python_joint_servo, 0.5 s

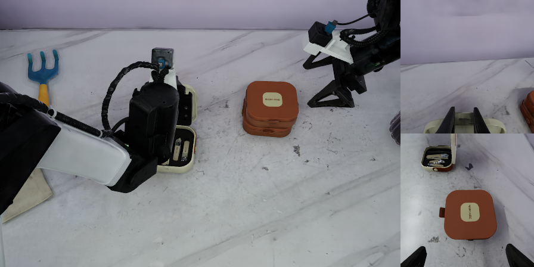R joints -4 130 113 -73 -47 -92, 451 -213 121, 5 73 -68, 100 -5 1, 94. L joints -39 111 49 47 -35 -7, 436 66 140, 98 -7 -20, -8 -100 -1, 21. Camera -119 -3 724, 59 1 -80, 1 -100 -1
right.servo_j([-0.068, 2.272, 1.970, -1.267, -0.820, -1.600])
right.gripper.move(0.094)
left.servo_j([-0.685, 1.931, 0.863, 0.819, -0.603, -0.121])
left.gripper.move(0.021)

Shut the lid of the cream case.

right.gripper.move(0.093)
left.servo_j([-0.820, 1.988, 0.596, 1.201, -0.754, -0.042])
left.gripper.move(0.036)
